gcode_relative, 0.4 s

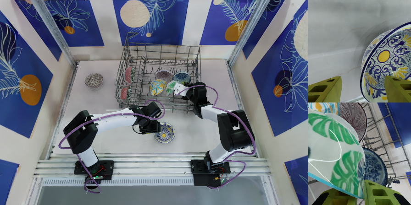R 437 -182 149, 87 35 -35, 47 -40 79, 5. L 180 -10 63, -1 -33 -94, -2 -94 33, 45. Camera -160 -20 960, 51 1 -86, -1 -100 -1

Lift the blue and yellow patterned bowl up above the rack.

T1 G91 G1 X0.7 Y1.1 Z-0.1 A-0.1 B0.1 C0.1 S0.0
T2 G91 G1 X-0.8 Y0.3 Z-1.6 A0.0 B0.0 C0.0 S46.0
